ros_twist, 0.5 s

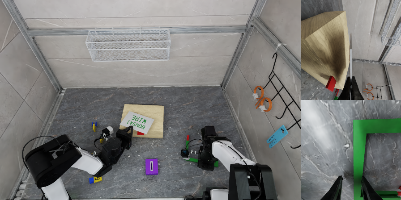R 189 -313 28, 7 -1 -100, 97 -24 7, 36. L 335 42 125, 91 -37 -19, 17 -9 98, 3. Camera -129 -58 885, 65 0 -76, -1 -100 -1

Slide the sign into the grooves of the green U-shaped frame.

right_twist: {linear: {x: 0.000, y: 0.000, z: 0.000}, angular: {x: 0.00, y: 0.00, z: 0.00}}
right_gripper: {position: 0.036}
left_twist: {linear: {x: -0.001, y: -0.001, z: 0.008}, angular: {x: 0.01, y: 0.00, z: 0.00}}
left_gripper: {position: 0.000}
